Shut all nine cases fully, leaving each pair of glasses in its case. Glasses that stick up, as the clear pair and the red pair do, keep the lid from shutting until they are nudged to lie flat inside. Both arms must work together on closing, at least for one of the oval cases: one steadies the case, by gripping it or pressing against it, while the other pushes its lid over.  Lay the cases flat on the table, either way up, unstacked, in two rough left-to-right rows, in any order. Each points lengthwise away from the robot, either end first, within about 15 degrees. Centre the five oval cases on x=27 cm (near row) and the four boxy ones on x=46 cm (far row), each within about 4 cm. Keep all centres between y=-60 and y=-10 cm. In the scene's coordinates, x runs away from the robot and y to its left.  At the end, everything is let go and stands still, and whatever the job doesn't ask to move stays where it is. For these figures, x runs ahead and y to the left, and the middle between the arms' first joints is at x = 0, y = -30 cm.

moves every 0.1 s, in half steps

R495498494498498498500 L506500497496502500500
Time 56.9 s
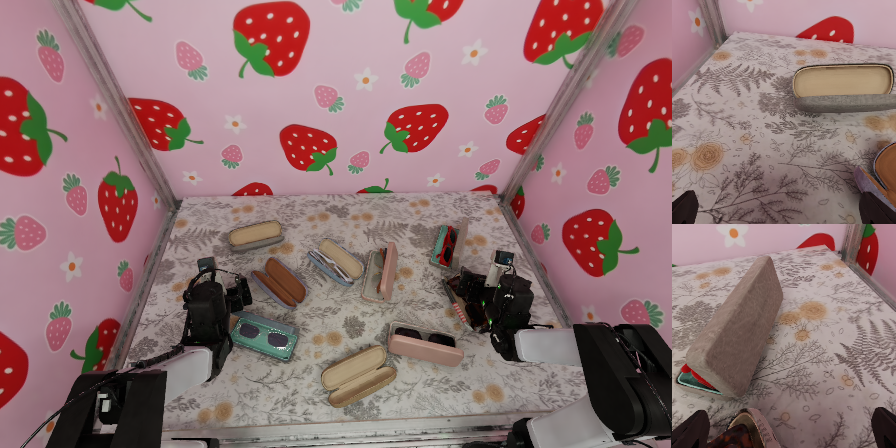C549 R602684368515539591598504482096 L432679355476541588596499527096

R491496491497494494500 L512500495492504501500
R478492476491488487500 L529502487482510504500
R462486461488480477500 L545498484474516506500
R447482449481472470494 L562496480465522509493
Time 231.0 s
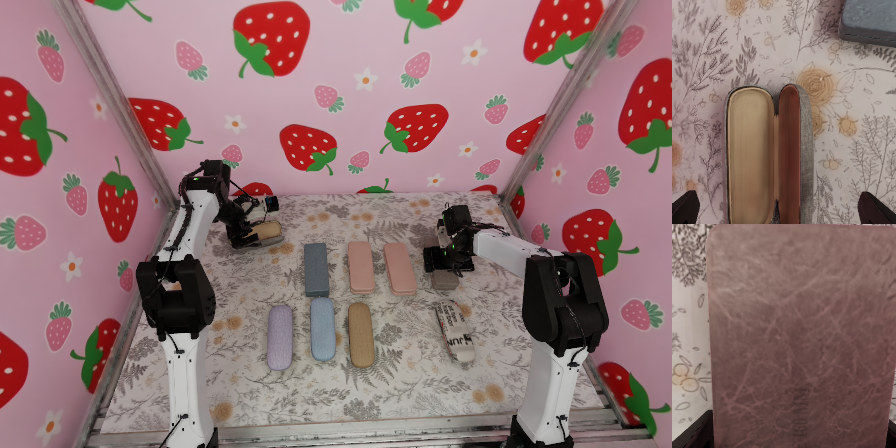C549 R581701382500595531600499503085 L448677395531590532531523408095

R498488504
R498490502
R500492502
R500492502
R500492502
R500492502
R500492502
R500492502
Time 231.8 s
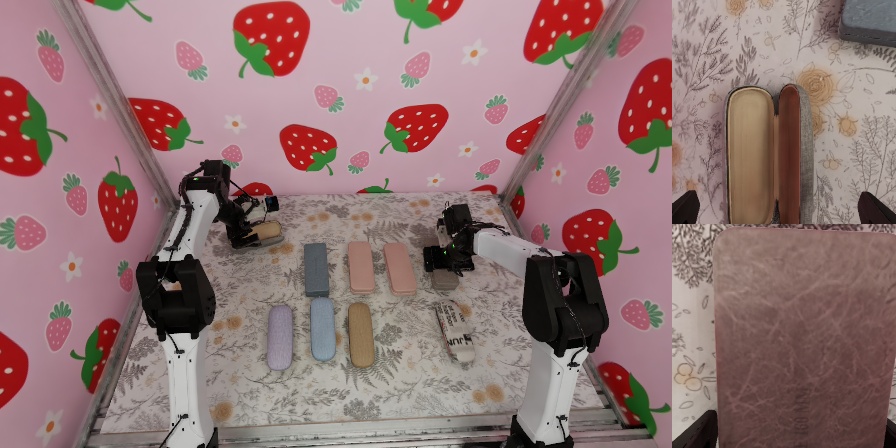C549 R581701382500595532600499504085 L448677395531590532531523408095

R500494502
R500496502
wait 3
R500494500 L500508500
R500486500 L498514502
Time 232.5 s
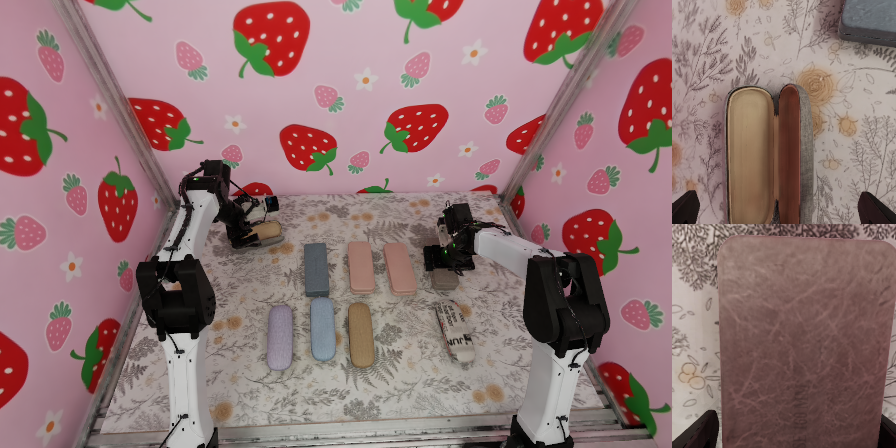C549 R581700383500595532600499504085 L448677395531590532531523408095

R500466500 L495534509
R502448498 L491548513500498500500
R505428488496502500500 L488560521
R510420473490500501500 L484570526
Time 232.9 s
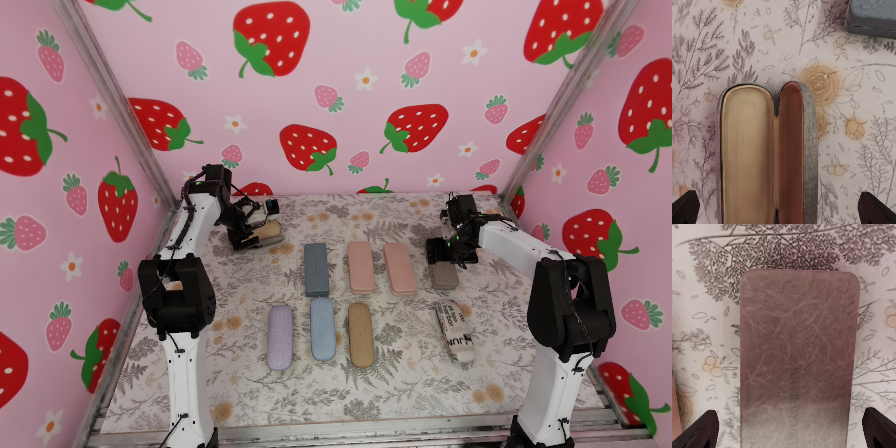C549 R581690383499594534600499504085 L447682396531590532531522408095

R511444471488500499500 L488556523
R518452454482500500500 L488540525
R523460442474500498500 L491520529
R523460440472500499500 L491508531506500501500
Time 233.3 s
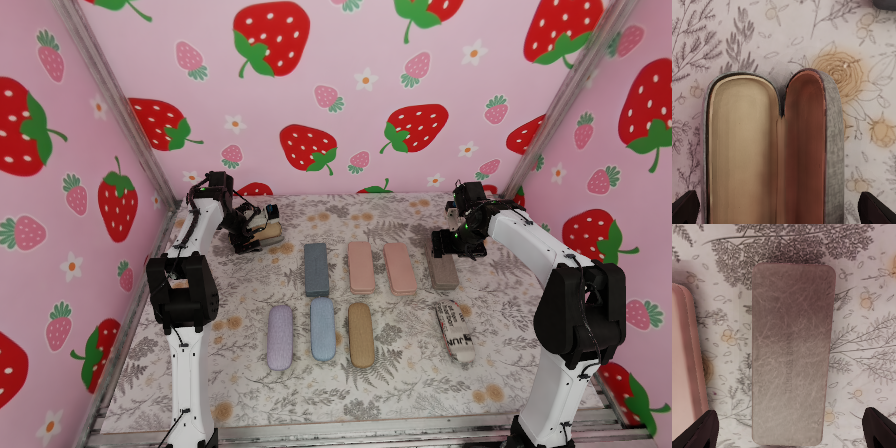C549 R581681380499595530600500504085 L446689399530590531532521408095

R528450435472500499500 L492516521
R531448427470498497500 L493528513
R527456427472498497500 L495530507496500498500
R531466419470498497500 L496528502
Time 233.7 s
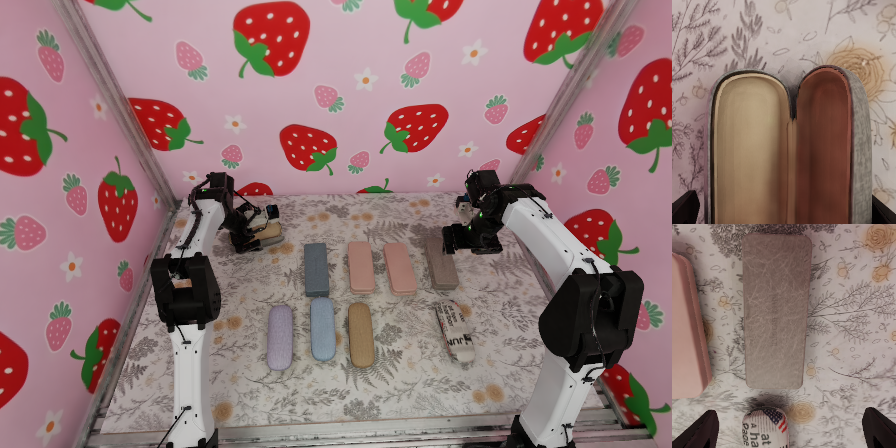C549 R585670373500598520600500504085 L445693402530590532532522408095

R534478407468498499500 L499524494
R529490425472498499500 L501516492
R529498425474498498500 L503506488
R529508421474498498500 L503482492
